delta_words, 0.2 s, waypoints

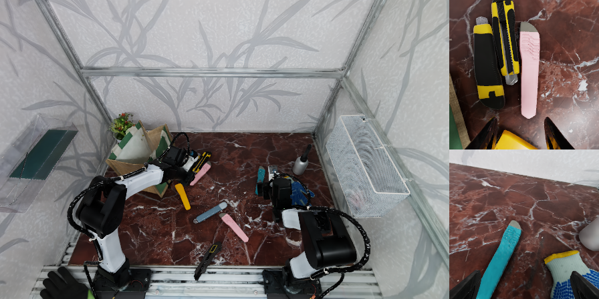R 214 848 501, 1 48 87, 99 -13 6, 95. L -163 859 536, 27 86 43, 83 3 -56, 49. Camera 929, 0 78 63, 100 0 0

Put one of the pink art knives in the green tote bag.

R right 0 L right 7 down 8 away 2 tipright 1 open 1
